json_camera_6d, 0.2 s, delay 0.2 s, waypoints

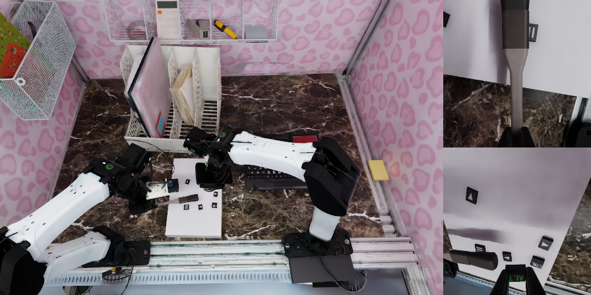R -42 121 822, -24 57 78, 96 4 27, 16. L -206 173 819, 28 49 83, 18 82 -54, 10. Camera 875, -2 -50 -87
{"right": {"position": [-0.042, 0.121, 0.822], "rotation": [-0.119, -0.820, 0.560, 0.963, 0.042, 0.265], "gripper": 0.016}, "left": {"position": [-0.206, 0.173, 0.819], "rotation": [0.943, -0.302, -0.137, 0.183, 0.819, -0.544], "gripper": 0.010}}

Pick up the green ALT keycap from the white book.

{"right": {"position": [-0.044, 0.105, 0.802], "rotation": [-0.223, -0.834, 0.505, 0.906, 0.015, 0.424], "gripper": 0.009}, "left": {"position": [-0.184, 0.154, 0.821], "rotation": [0.924, -0.357, -0.136, 0.248, 0.831, -0.498], "gripper": 0.000}}
